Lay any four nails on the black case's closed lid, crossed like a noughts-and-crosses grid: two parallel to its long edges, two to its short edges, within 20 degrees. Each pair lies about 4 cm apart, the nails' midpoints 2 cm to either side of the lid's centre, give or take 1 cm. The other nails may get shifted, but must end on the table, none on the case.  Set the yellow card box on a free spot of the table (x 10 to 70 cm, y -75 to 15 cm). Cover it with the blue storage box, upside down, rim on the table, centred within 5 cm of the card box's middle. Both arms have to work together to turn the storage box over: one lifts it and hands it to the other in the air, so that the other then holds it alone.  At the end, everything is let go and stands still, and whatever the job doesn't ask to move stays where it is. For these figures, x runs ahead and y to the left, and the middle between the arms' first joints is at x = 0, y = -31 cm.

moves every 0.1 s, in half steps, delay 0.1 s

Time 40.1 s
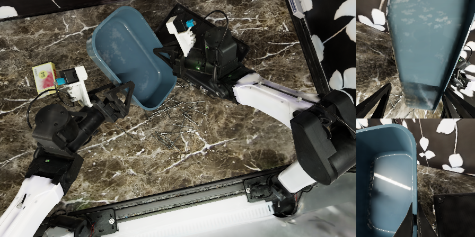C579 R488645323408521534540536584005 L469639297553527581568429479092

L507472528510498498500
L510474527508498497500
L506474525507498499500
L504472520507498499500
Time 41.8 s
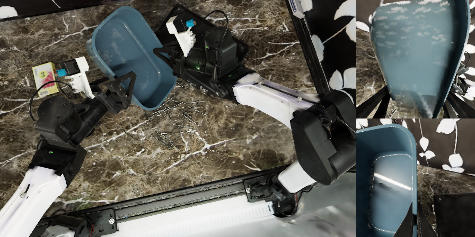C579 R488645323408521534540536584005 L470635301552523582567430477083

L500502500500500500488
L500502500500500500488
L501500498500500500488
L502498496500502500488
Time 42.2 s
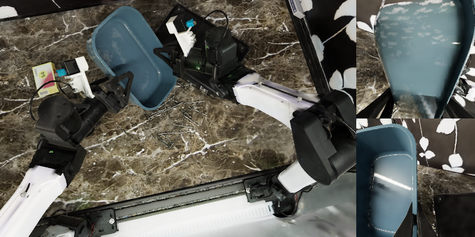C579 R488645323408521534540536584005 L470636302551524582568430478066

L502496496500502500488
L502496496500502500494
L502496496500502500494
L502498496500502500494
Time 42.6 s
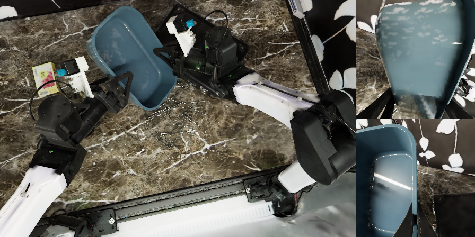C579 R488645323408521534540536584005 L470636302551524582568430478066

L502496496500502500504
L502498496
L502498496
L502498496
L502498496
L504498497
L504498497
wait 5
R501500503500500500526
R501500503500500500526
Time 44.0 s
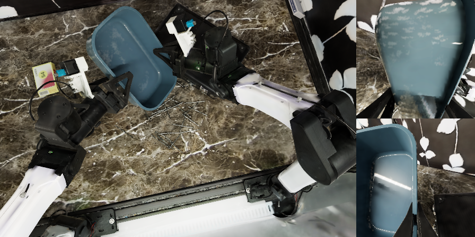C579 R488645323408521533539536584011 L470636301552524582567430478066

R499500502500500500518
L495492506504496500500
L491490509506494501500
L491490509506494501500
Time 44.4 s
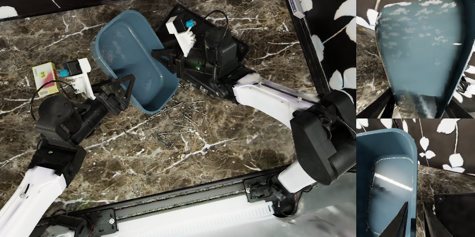C579 R488645323408521533539536584029 L471637300554525580567429477066

R527494490503500495500 L492490507506494501500
R555490482502498490500 L494490508506494501500
R581484470502496486500 L495492506504496500500
R565480471501496489500 L496496503
R556488456502490481500
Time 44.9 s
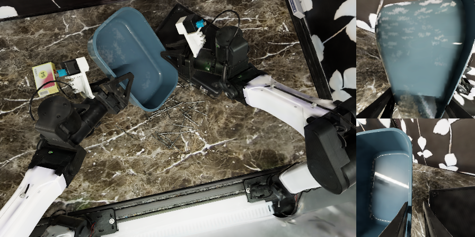C579 R498642322410524536543532584029 L470636301552523582567430477066

R557508441499486473500
R557520436497486470500
R544528430497484463500 L479502503503500517500
R529542425496482456500 L457498506507498532500
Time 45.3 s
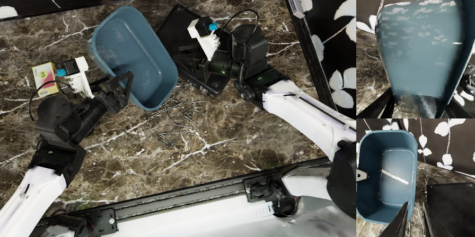C579 R505640316412533534543524587029 L470635301552523582568431476066

R512560417496478447500 L440496509509498546500
R503560418498478444500 L431492510511498552500
R496552419501478445500 L432494508509500555500
R498546424504478444500 L436502505506502558500
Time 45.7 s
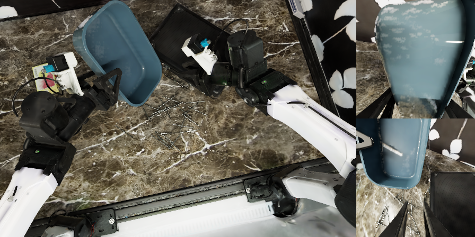C579 R505649305419554525538515591029 L459632304544527586582450474066

R502544426504478444500 L437508503505502560500
R503542428503478446500 L435508502505502560500
R505544427501478445500 L433508502505502560500
R507550428500478445500 L432506503506502558500
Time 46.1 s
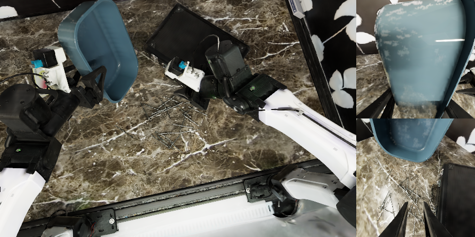C579 R503654295432571518529503596029 L449632306535533588593476472066

R507554428496476443500 L432504503503502559500
R509558429494476442500 L434506504503502559500
R512558428493476444500 L433510506501504558500
R514556427493474444500 L433516506499504559500
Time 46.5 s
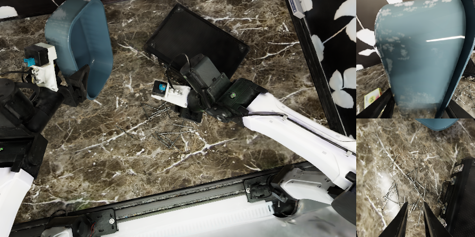C579 R500660285449585511516497599029 L438630307525537590596505472066

R516552428493474444500 L432524508494506559500
R516552428493474444500 L433530510492506558500
R519566436492474447500 L434538509489506557500
R523580447490476447500 L437542508487506556500
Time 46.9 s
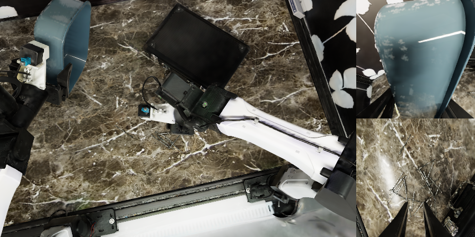C579 R498668275469595504501496600029 L427630309515540590590533471066

R528568464491482458500 L455536506488506541500
R526538477493488472500 L453536506486506540500
R523508484496494485500 L448538507484506543500
R518498486496496489500 L438544509483506550500
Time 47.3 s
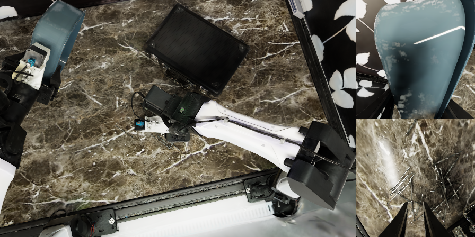C579 R500676273482598500494499600029 L419633310507545589579552468066

R516498485495496491500 L435550507482508553500
R514496484495496491500 L435552507480508552500
R514498484495496491500 L435552507480508552500
R513498486497498492500 L435554507482508553500
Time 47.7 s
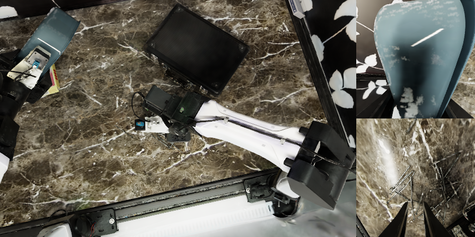C579 R500676273484599500494499600029 L409637312497550587561570462066

R510500489498498495500 L435558507481508555500
R505500494 L434560509483508554500
L438556510485506550500
L450546507488506539500
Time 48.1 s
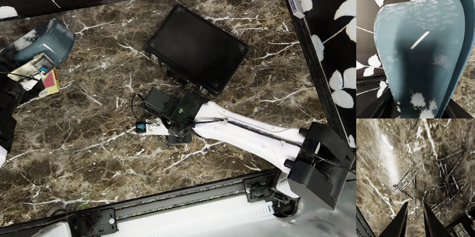C579 R502676271486599499493501600029 L400644313486553584539581455066

L465550503488504530500
L476554500490504522500
L483560499488502516500
L485564495488502512500
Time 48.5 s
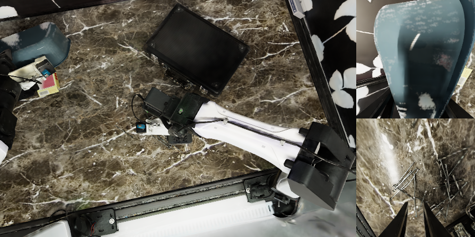C579 R502676271486599499493501600029 L396646314480551583524585453066

L487560494488500507500
L487556494488500506500
L487552494488500506500
L488554492489500504500
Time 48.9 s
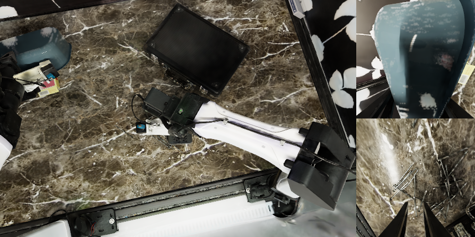C579 R502676271486599499493501600029 L394649314478551583518586452066

L491554491489498504500
L494552490489498499500
L495546491490498498500
L497542492491498496500
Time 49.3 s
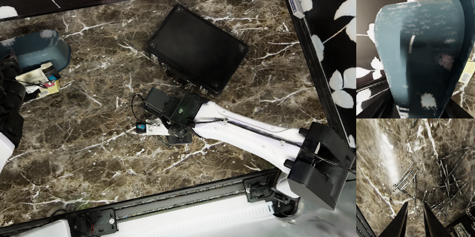C579 R502676271486599499493501600029 L393651314476551583514586451066

L499540493490498493500
L500542491490498493500
L500544491490498493500
L500538491490498493500
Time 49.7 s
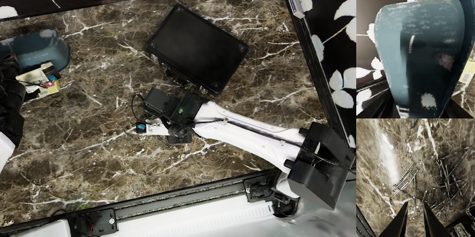C579 R502676271486599499493501600029 L393653314476552582515585450066

L499526493494498495500
L500510496
L502504496
L502504496
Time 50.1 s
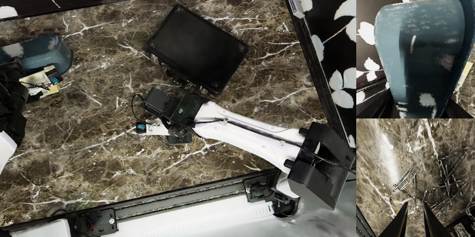C579 R502676271486599499493501600029 L393656314476554581516584448066

hold
hold
hold
hold
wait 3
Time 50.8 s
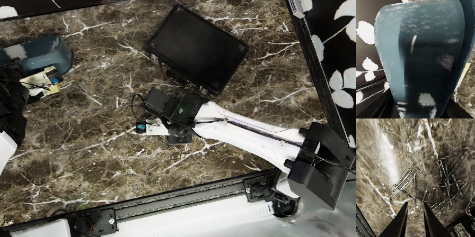C579 R502676271486599499493500600029 L393657313477555580517583448066

hold
L499500502
L496504503503500504500
L497512501
L496516503
L497516507
L496514509
L496514509
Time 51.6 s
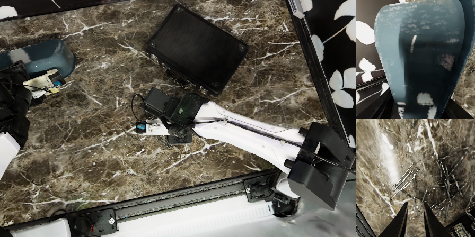C579 R502676271486599499493500600029 L393660312477556580517583447066

L496506509
L496504509
L496504509
L496504509
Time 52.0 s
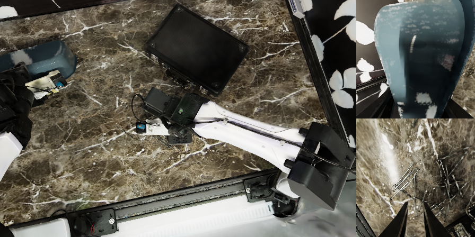C579 R502676271486599499493500600029 L393661312477555580517583448066

L497504507
L497500507
L495498506
L495498506
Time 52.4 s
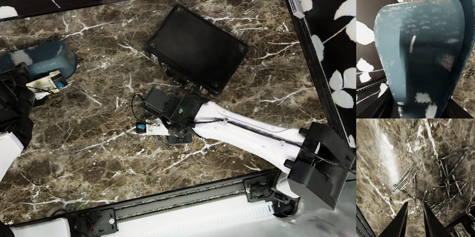C579 R502676271486599499493500600029 L393662312477555580517583448066

L495498506
L497498505
L496498503
L499498502
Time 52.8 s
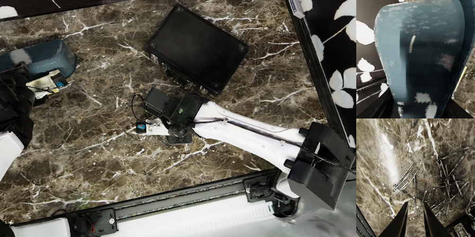C579 R502676271486599499493500600029 L393662313476554581517584449066

L499500502
hold
hold
hold
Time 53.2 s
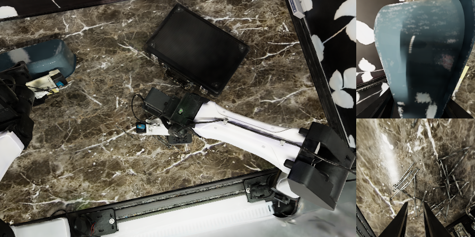C579 R502676271486599499493500600029 L393662313476554581516584449066

hold
hold
L500500500498500499527
L500500500498500499527
L500500500498500499516
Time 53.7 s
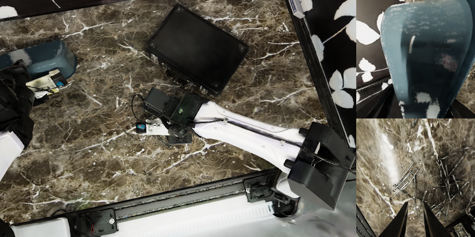C579 R502676271486599499493500600029 L393662313476553581516585449092

hold
hold
hold
L502528490
L507554481499496502500
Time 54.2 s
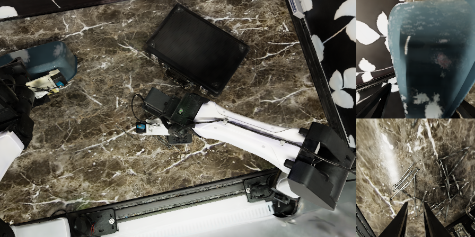C579 R502676271486599499493500600029 L393662313476553581516585449092

L509566471
L512570466
L509546467
L509524471506500501500
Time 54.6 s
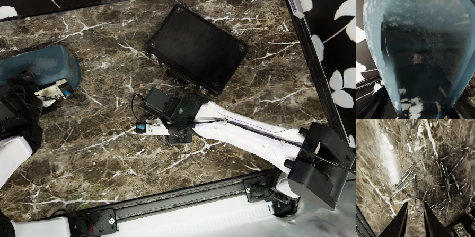C579 R502676271486599499493500600029 L394673308474556579517583446092

L511514468506500501500
L514508465
L516498461506500501500
L516486461508500502500
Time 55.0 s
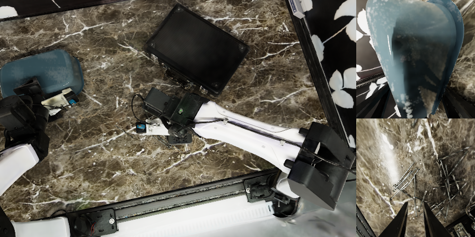C579 R502676271486599499493500600029 L396677302474556579517583446092

L517482459506500501500
L516478461
L513438468517500506500
L510406474525502507500
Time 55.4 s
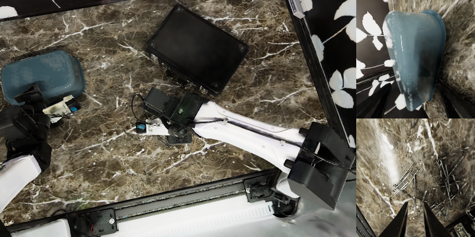C579 R502676271486599499493500600029 L398673297474553580516585449092

L505394456521502508500
L503402437512502503500
L504426416
L510450408489504495500
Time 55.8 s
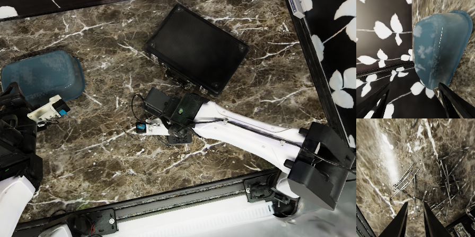C579 R502676271486599499493500600029 L396651291469538587511593464092

L516494433484506492500
L521524461483506490500
L518538484483508490500
L515532492488506492500
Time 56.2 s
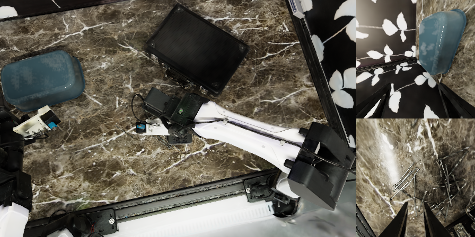C579 R502676271486599499493500600029 L396647283470541586512591461092

L512520494494506495500
L510512498495504496500
L508510497
L505508498
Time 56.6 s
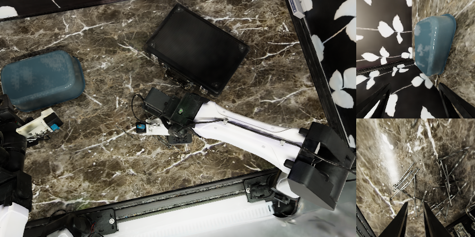C579 R502676271486599499493500600029 L397649283472544585513590458092

L503504499
hold
hold
hold
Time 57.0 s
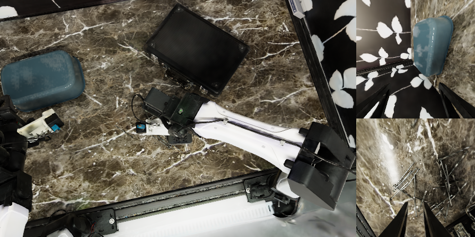C579 R502676271486599499493500600029 L398649283473545585513589457092

R497514496500502500492
R492528494500502500492
R493530492500502500495
R499542493
R506550496498502495500
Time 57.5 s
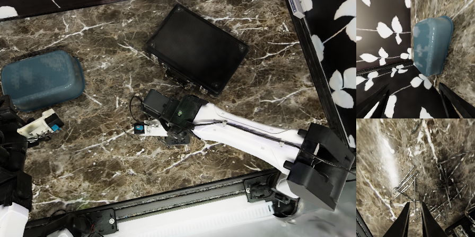C579 R500677271484599500492499600022 L398649283473545585513589457092

R508548497496502494500
R508548497496502494500
R508548497496502494500
R511548496496502494500
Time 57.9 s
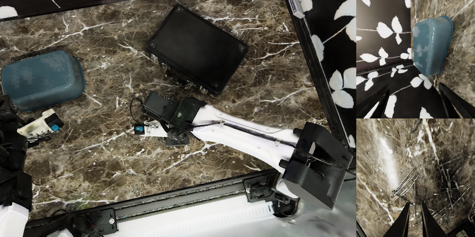C579 R499680271483599500493499600022 L398649283473545585513589457092

R511546496496502494500
R511544496497502492500
R511542496497502492500
R511542496497502492500
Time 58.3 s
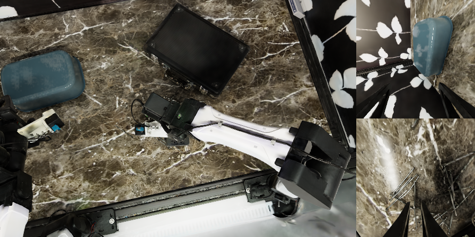C579 R499682271483599500493498600022 L398650283473545585513589457092

R513544495495502491500
R514540493495502491500
R514538493495502491500
R514534493495502491500
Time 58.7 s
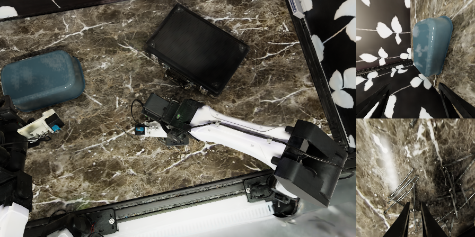C579 R499683271483599500493498600022 L398650283473545585513589457092

R514534493495502491500
R514532493495502491500
R514532493494502493500
R514528493496502494500
R508516497
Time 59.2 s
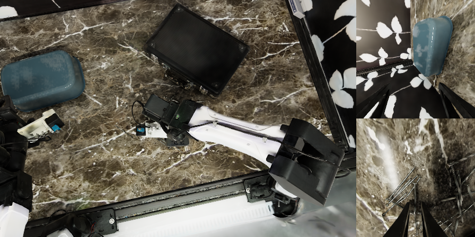C579 R500686270486599499493500600022 L398650283473545585513589457092

R503506499
R503506499
R503506499
R503506499
R503506499
R503506499
R503506499
R503506499
R503506499
R503506499
R503506499498500499478
R503506499500500500478
